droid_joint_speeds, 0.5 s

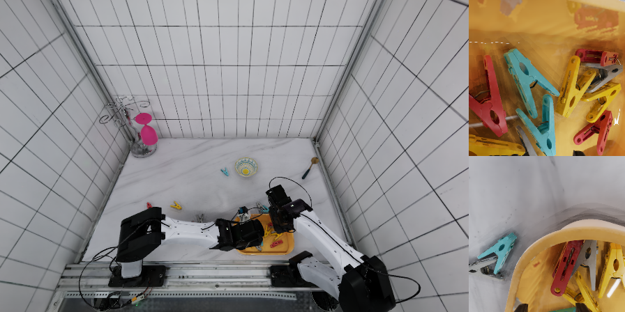R joints 24 60 37 -52 7 98, 193 -240 79, 29 0 -96, -92 -26 -28, 32. L joints -78 111 69 -14 -10 -79, 132 -153 54, 29 -51 -81, 0 -85 53, 31. Camera -134 -63 887, 64 0 -77, 0 -100 0

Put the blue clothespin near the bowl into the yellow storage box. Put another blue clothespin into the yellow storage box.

[0.12, 0.34, 0.32, 0.02, 0.04, -0.30, 0.48, 0.03, -0.20, 0.19, -0.48, 0.04, 0.05, 0.65]
